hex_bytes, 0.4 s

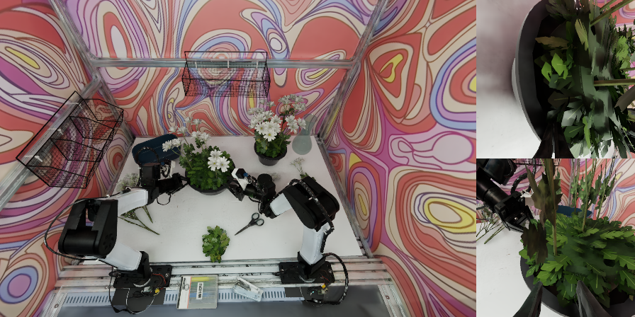R -38 735 479, -90 11 43, 43 -3 90, 31. L -222 767 504, 63 54 56, 67 -74 -4, 4. Camera 857, 1 77 64, 100 -1 0

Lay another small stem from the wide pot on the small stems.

81E7A787F84089A7F4AC3800800800800800800F71
